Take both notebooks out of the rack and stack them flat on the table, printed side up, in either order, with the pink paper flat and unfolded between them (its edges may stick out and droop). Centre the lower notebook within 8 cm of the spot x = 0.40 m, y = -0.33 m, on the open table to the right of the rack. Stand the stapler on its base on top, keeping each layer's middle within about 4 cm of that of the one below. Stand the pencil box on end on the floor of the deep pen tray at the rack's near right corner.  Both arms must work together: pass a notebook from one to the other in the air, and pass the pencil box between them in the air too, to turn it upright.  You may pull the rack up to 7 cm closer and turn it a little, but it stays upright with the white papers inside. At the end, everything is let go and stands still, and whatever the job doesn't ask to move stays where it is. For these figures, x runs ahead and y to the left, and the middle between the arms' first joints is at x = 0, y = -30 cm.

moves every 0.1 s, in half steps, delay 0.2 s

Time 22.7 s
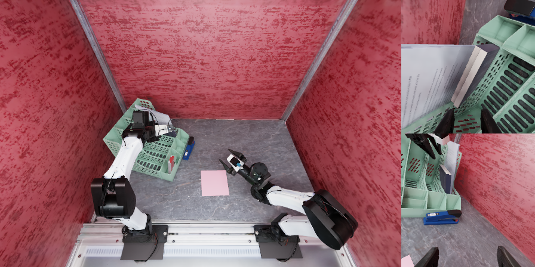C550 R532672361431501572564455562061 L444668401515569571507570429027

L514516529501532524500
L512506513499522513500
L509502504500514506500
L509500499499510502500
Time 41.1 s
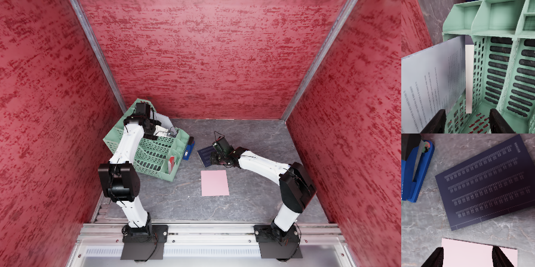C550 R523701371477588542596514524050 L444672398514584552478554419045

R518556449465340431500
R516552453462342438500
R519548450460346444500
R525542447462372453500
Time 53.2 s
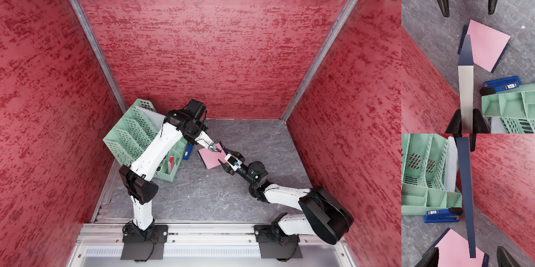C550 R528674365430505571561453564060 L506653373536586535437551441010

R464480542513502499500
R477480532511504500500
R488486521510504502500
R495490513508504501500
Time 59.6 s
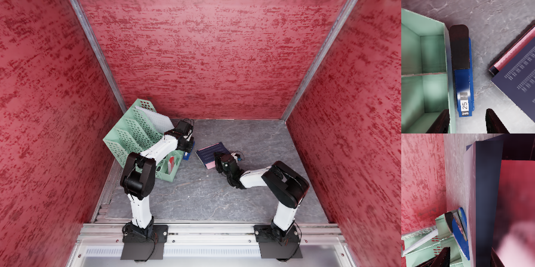C550 R524708380464544582516590459036 L481699392517589542594498467038

R521546480464500477500 L493510502
R527538470473500481500 L496506500
R533530459481500484500
R538514446485500488500
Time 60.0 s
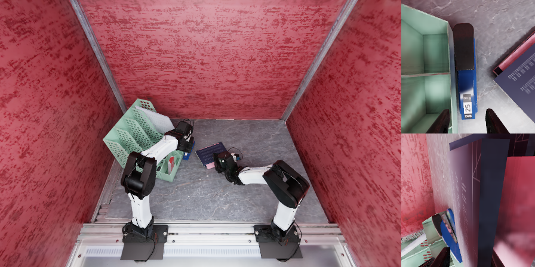C550 R524712379466556576520583448036 L480701393514590542595499469038

R541504432489500489500
R543486429489500489500
R539474427492500488500
R539480438491502486500
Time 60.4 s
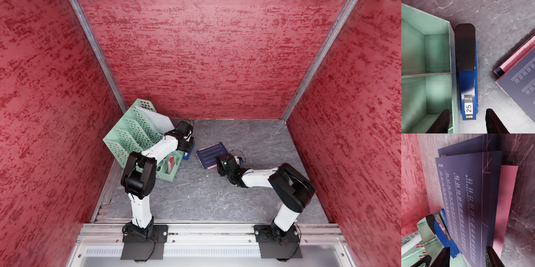C550 R528710373466557574520582446036 L480701393514590542595500469038

R540494447489504483500
R539520461486504480500
R538536469485504477500
R534542474485504477500
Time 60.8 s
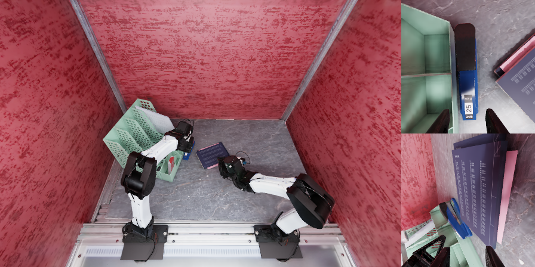C550 R529701367463555575517584448036 L480701393514590542595500469037

R532538478488502480500
R529534479490502481500
R529532481490502481500
R524526483491502484500
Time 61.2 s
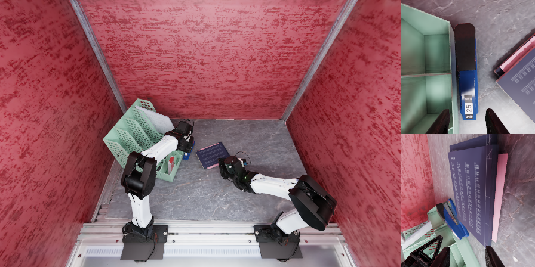C550 R530703366465557574519582446036 L480701393514590542595500469037

R518518488494500487500
R512512492495500490500
R507510494497498492500
R503504497
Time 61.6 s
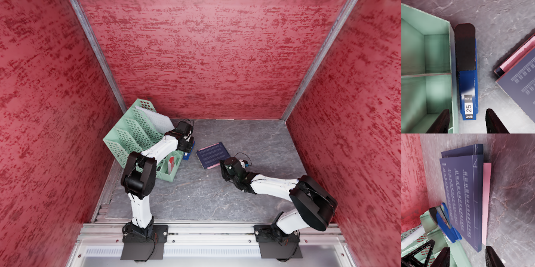C550 R533706364469561573523579443036 L480701393514590542595500469037

hold
R497496501
R497496503
R495496502
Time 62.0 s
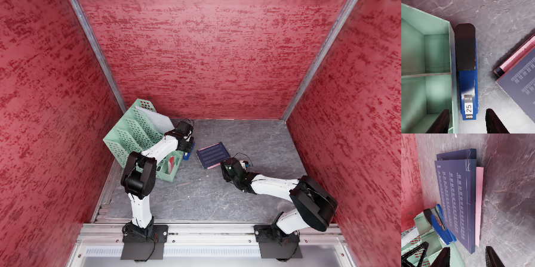C550 R534707364471563572525578442036 L480701393514590542595500469037

R495496502
R497496503
R497496503
R497496503
R497496503
R497496503
R497496503
R497496503
R497496503
R495496502
R496496500
R497498501
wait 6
L503506503500498500500
L507512509
L513524516500494500500
L518532524500492500500
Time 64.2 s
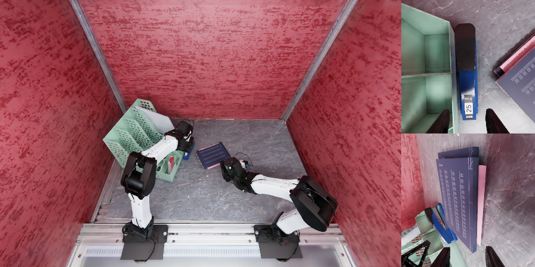C550 R533706364470563572525578443036 L480701393514590542595500469037

L519530529503492499500
L516518536507494498500
L517504539511496498500
L517498539514498497500
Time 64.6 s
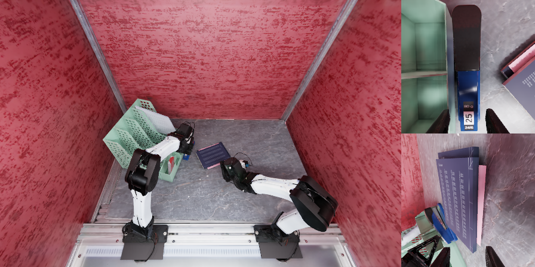C550 R533706364470563572525578443036 L480710393512592537596499472037

L517498539514498497500
L516504536511498498500
L513504533509498499500
L512502530509498499500
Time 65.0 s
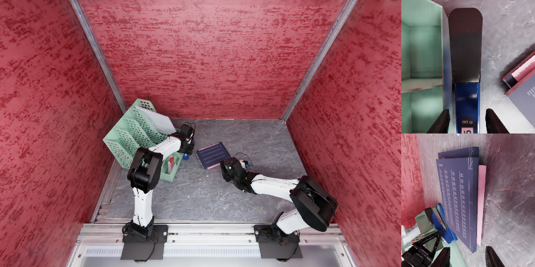C550 R533706364470563572525578443036 L481712396513591539596499472037

L508494529509498499500
L508488524511498500500
L508486523508498501500
L508486523508498501500
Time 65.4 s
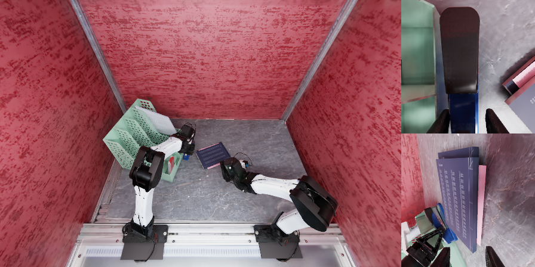C550 R533706364470563572525578443036 L482714397513591539596498472037

L507486522508498501500
L507488520508498501500
L504488517506498500464
L503492514506498500464
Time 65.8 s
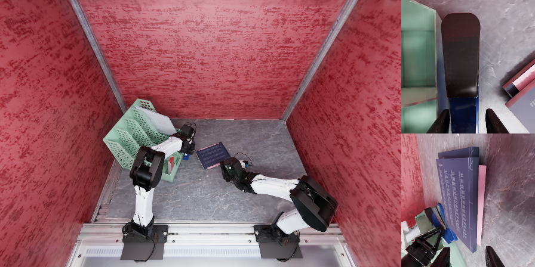C550 R533706364470563572525578443036 L482714398513591540596499472037

L503494508503500499478
L504494506503500499478
L504494506503500499478
L502494505
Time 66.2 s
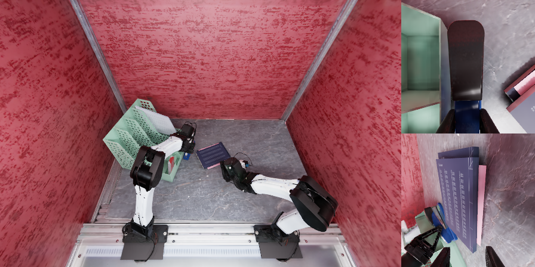C550 R533706364470563572525578443036 L482713399512590541596500473024

L502494505
L503494503
L503494503
L503496503
L501494503
L501496503
L501496503
L501496503
L501496503
L501496503
L502496501
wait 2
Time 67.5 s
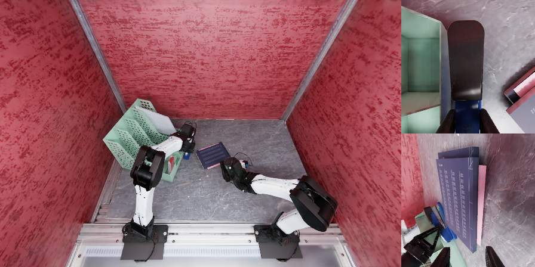C550 R533706364470563572525578443036 L482713399512590542596500473024

hold
L503490499
L504482500
L511460498
L517440496
L529422486500504500490
L539412477497510501490
L564420463497530501490
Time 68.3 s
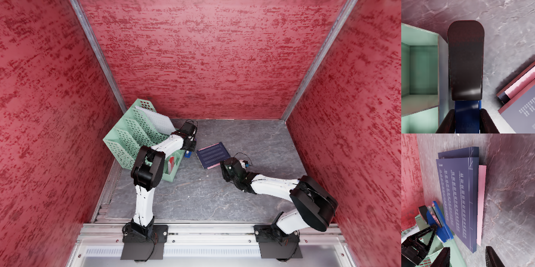C550 R533706364470563572525578443036 L486708401513589543596499472024

L584426455497550501490
L597452448497572501490
L605472444495588502490
L600498447493592502490
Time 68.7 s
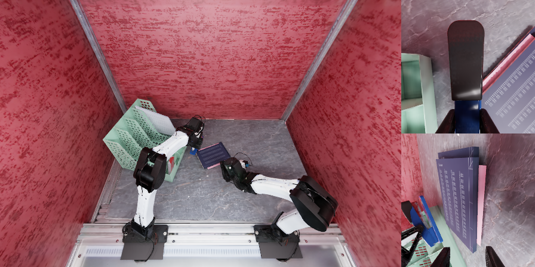C550 R533706364470563572525578443036 L498697398521589542589501455024

L594524451492592503490
L574554452490574505490
L561570453488556504490
L541566460489536502490
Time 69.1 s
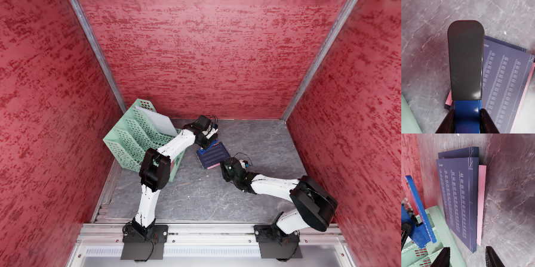C550 R533706364470562572525578443036 L514696394535588532563502423024

L528556472492522499490
L515540482495512496490
L508532486495508496490
L503528486493506497538
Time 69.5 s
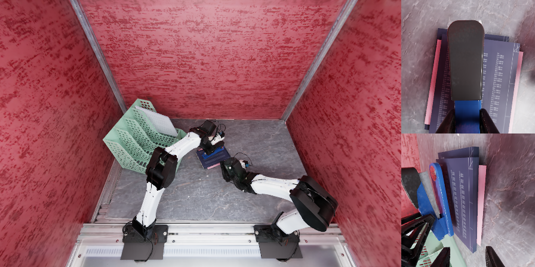C550 R533706364470562572525578443036 L520704391537590525553502415024

L503522486493506497538
L502522484493506497530
L498526478489506500500
L493528474487506501500
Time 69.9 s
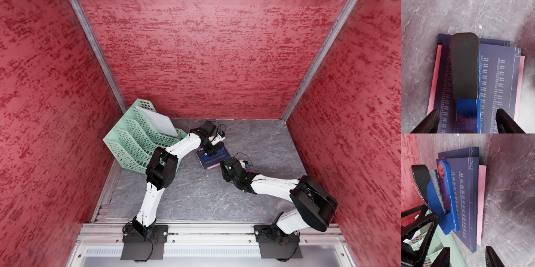C550 R533706364470562572525578443036 L521704392539588527553503415060

L492530471486506503500
L489530472486504503500
L490526477488502504500
L491518484492502505500
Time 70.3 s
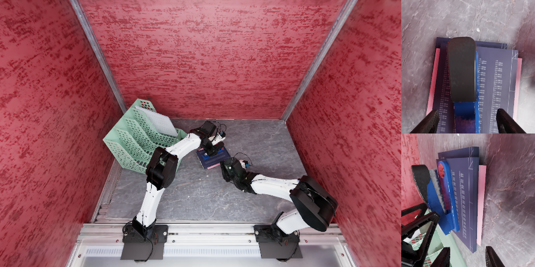C550 R533706364470562572525578443036 L521705391540588525551501414060

L495508492495500502500
L495504496
L491488495
L486474492
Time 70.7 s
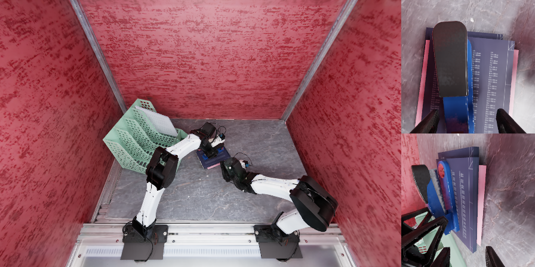C550 R533706364470562572525578443036 L521707389539589522550499413060

L473444485
L465412480
L459380480
L455360483508500497500
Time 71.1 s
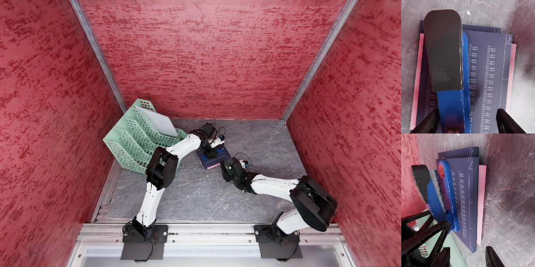C550 R533706364470562572525578443036 L519706386537591518550497413060

L464374488508500497500
L472396494508500497500
L482430495505500498500
L486452497
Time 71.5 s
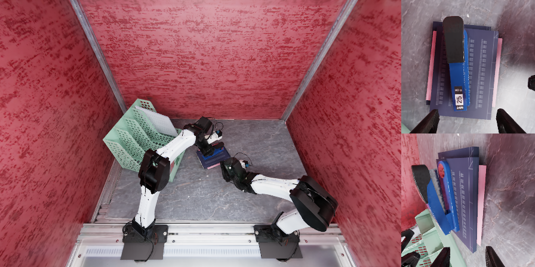C550 R533706364470562572525578443036 L514691384538590519550498413060

L493458502506498496500
L495458507508498495500
L496456509510498495500
L496456509510498495500
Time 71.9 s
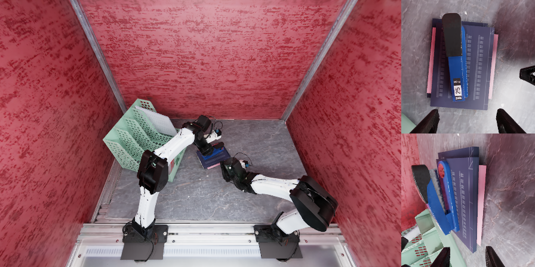C550 R533706364470562572525578443036 L512690382537591517549496413060

L496458509510498495500
L498464510508498495500
L500480506505498498500
L500496504
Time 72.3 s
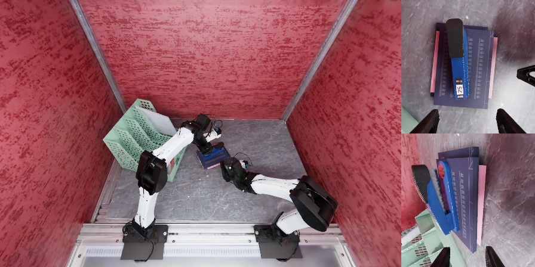C550 R533706364470562572525578443036 L512685383539590520550498413060

L500508500
L500510500
L500510500
L500510500
L500510500
L500510500
L500510500
L500508500
L500508500
L500508500
L501508498
L500508500
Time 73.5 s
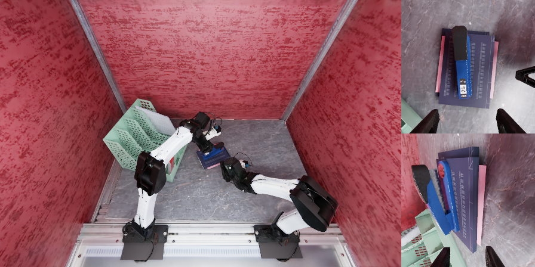C550 R533706364470562572525578443036 L512684384539589522550499413060

L500508500
L501508498
L501506498
L501506498
L500504500
L500504500
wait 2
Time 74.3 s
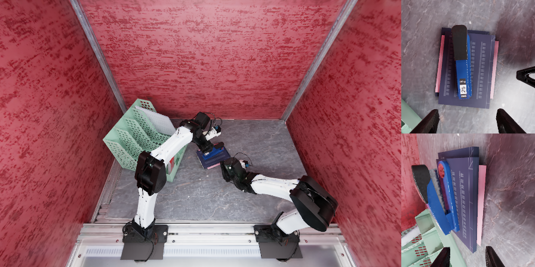C550 R533706364470562572525578443036 L512685384539590521550499413060

hold
hold
hold
hold
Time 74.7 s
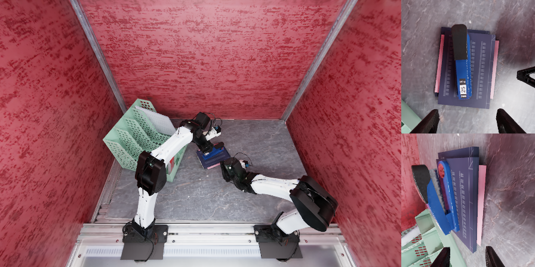C550 R533706364470562572525578443036 L512685384539590521550499413060

hold
hold
hold
hold
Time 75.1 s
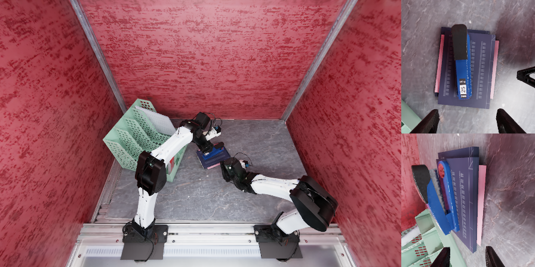C550 R533706364470562572525578443036 L512685384539590521550499413060

hold
hold
hold
hold
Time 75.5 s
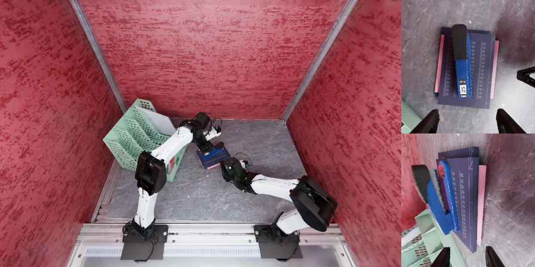C550 R533706364470562572525578443036 L512685384539590521550499413060

done
